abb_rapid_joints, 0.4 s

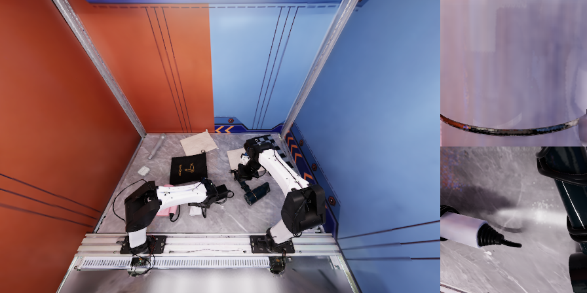R joints 15 95 80 -75 -21 14, 269 -172 142, -8 34 -94, 1 -94 -34, 0. L joints -63 114 78 -69 -23 -63, 193 68 36, 23 40 -89, 0 -91 -41, 65. Camera -54 -64 793, 65 0 -76, 0 -100 -1
T_ROB_R: MoveAbsJ [15.0,94.8,80.2,-75.0,-20.7,13.9], vmax, fine, tool0;
T_ROB_R: g_MoveTo 0.0;
T_ROB_L: MoveAbsJ [-63.2,114.1,78.2,-69.4,-22.9,-63.4], vmax, fine, tool0;
T_ROB_L: g_MoveTo 64.8;

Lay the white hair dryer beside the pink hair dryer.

T_ROB_R: MoveAbsJ [15.0,94.9,80.2,-75.0,-20.7,13.9], vmax, fine, tool0;
T_ROB_L: MoveAbsJ [-63.1,115.4,77.9,-70.2,-25.2,-63.7], vmax, fine, tool0;
T_ROB_L: g_MoveTo 24.1;
